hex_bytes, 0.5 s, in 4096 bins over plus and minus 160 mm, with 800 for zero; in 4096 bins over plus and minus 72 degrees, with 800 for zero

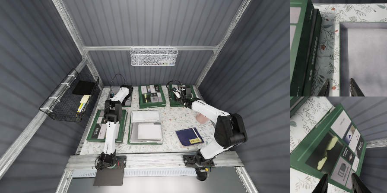R 328 642 524, 21 63 75, 67 -65 37, 36. L -267 730 505, -64 77 -1, -1 0 100, 29. Camera 798, 0 78 63, 100 1 0

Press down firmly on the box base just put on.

7869589B59DE61DAFC98F800800800800800800AC5
